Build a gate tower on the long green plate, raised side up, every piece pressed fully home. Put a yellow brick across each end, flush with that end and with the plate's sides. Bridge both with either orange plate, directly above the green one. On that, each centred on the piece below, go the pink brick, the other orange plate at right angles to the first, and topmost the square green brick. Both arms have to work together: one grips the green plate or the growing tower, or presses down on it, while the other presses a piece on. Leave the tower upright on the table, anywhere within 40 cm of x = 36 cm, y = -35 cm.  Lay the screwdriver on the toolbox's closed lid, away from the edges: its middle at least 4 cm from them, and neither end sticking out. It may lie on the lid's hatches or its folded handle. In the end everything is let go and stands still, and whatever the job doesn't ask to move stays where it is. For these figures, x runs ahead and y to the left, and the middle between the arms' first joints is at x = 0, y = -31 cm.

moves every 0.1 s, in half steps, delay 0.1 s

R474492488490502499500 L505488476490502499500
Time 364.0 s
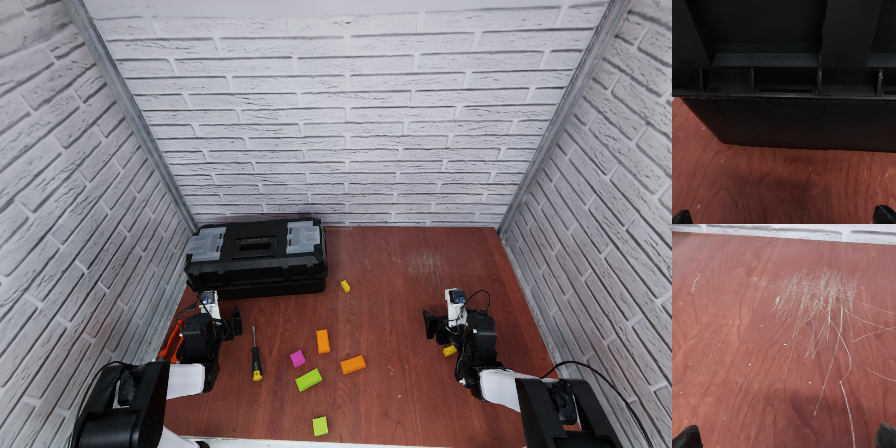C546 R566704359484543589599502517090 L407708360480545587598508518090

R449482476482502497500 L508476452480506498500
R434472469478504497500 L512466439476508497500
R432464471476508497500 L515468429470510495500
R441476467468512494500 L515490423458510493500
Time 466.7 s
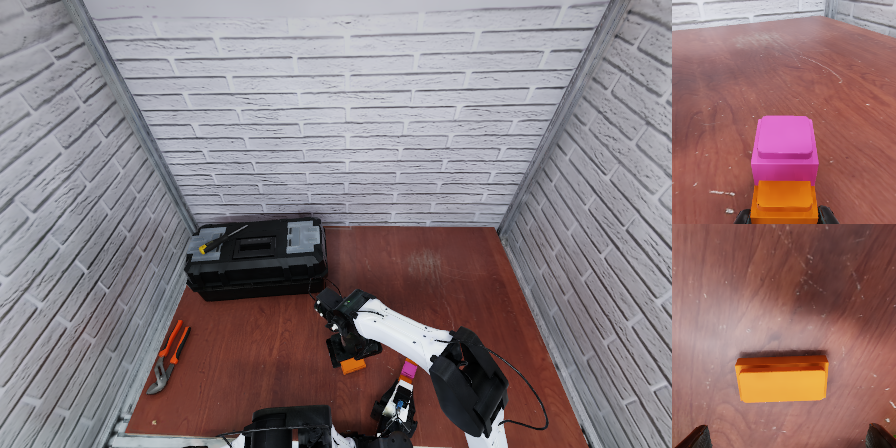C546 R504709327501600500596499529080 L537715312542520588590501457031

R495508494
R497504497
R497502497
hold
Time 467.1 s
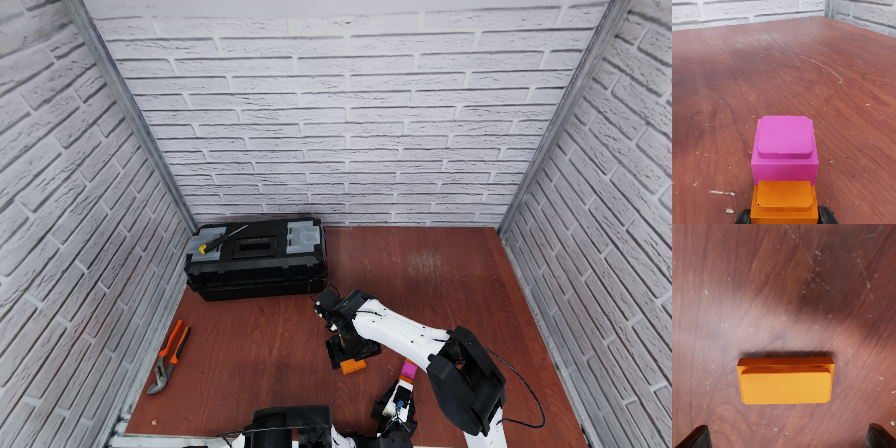C546 R504710326501600499595499531080 L537715312542520588590501457031

hold
hold
R502516499
R502530499
R502526499
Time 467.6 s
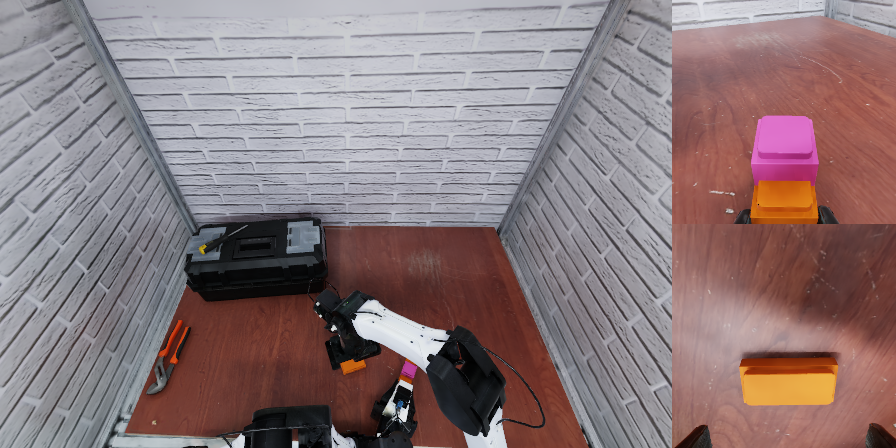C546 R504712325501600498595499531080 L537715312542520588590501457030

R499526504
R496522505503498503500
R496522505
R499518504
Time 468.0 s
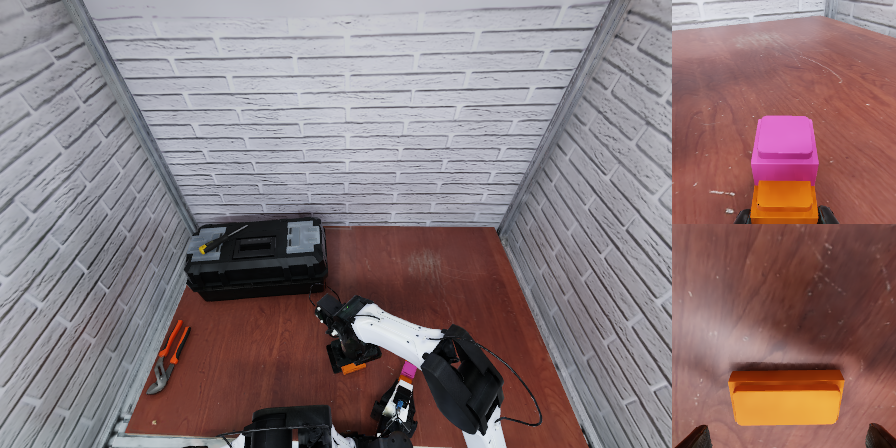C546 R505716325502600498595499531080 L537715312542520588590501457030

R496514505
R496514505
R499516504
R499518504
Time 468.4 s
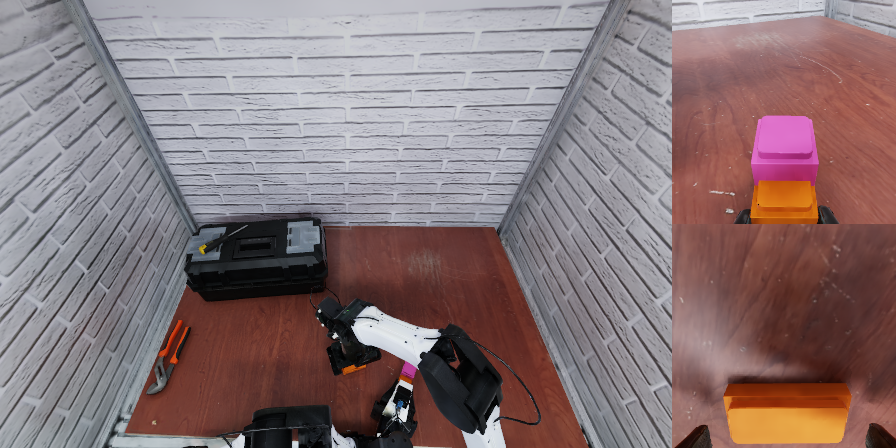C546 R504719325501600498595500532080 L537715312542520588590501457030

R499518502
R499512504
R499506504
hold
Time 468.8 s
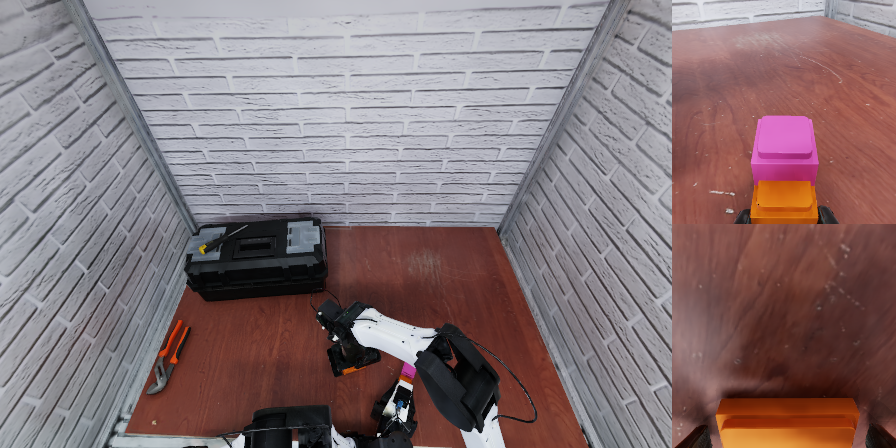C546 R504721325501600498595500532080 L537715312542520588590501457030

hold
hold
hold
R502500501500500500460
R502500501500500500460
